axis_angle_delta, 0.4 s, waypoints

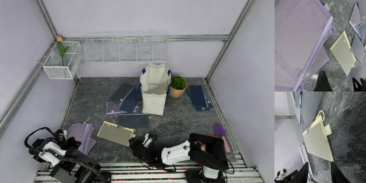R 181 92 50, 64 54 -54, -41 -36 -84, 41. L 170 395 88, 55 -30 -78, 44 -69 57, 0. Camera -109 70 900, 63 -2 -78, -2 -100 0

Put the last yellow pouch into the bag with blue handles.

right position: 0.0 0.0 0.0; rotation: 0.97 -0.23 -0.01 0.1; gripper: 4.2
left position: 6.5 -3.2 -0.9; rotation: 0.52 0.09 -0.85 32.6
